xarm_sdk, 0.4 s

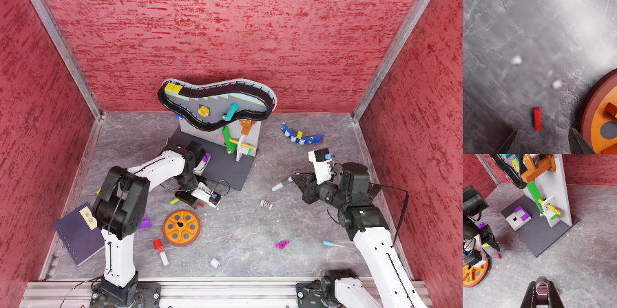R 287 -199 237, 68 58 -45, 50 -81 -30, 9. L 302 111 39, -14 -22 -97, -87 50 1, 44. Camera -132 21 962, 57 -3 -82, -1 -100 3
right.set_servo_cartesian([287.4, -199.2, 236.7, -146.2, -57.3, 2.1])
right.set_gripper_position(88)
left.set_servo_cartesian([301.9, 110.8, 39.0, 179.2, -15.0, -119.7])
left.set_gripper_position(412)

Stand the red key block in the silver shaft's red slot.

right.set_servo_cartesian([287.8, -199.5, 236.9, -146.3, -57.3, 2.1])
right.set_gripper_position(0)
left.set_servo_cartesian([304.5, 106.0, 25.5, 180.5, -14.7, -119.4])
left.set_gripper_position(422)
